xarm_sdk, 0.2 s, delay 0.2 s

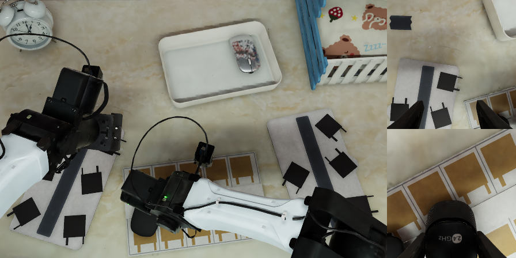R 210 3 33, 34 -15 -93, -34 -94 3, 57. L 330 193 120, 44 -8 -90, -14 -99 2, 65. Camera 10 13 868, 39 -1 -92, 0 -100 1
right.set_servo_cartesian([209.7, 3.5, 32.6, 178.0, -21.8, -19.2])
right.set_gripper_position(561)
left.set_servo_cartesian([330.2, 193.4, 119.9, 178.4, -26.4, -7.2])
left.set_gripper_position(643)

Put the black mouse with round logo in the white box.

right.set_servo_cartesian([282.2, -8.3, 103.3, 180.0, -22.0, -12.7])
right.set_gripper_position(447)
left.set_servo_cartesian([275.4, 191.6, 118.3, 178.3, -27.2, -14.9])
left.set_gripper_position(688)
